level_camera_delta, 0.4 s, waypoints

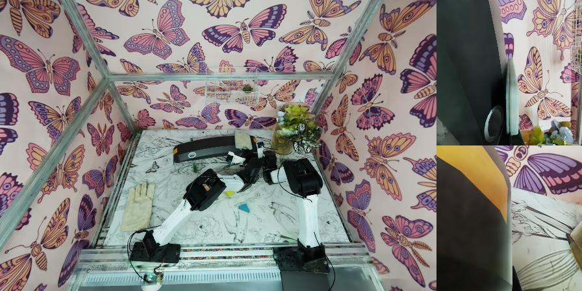R 251 873 662, -10 35 93, 97 -19 18, 4. L 147 761 604, -12 2 99, 18 -98 4, 3. Camera 898, 1 77 63, 100 -1 0

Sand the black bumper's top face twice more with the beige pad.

R500500500500500500496 L407516482500500500497
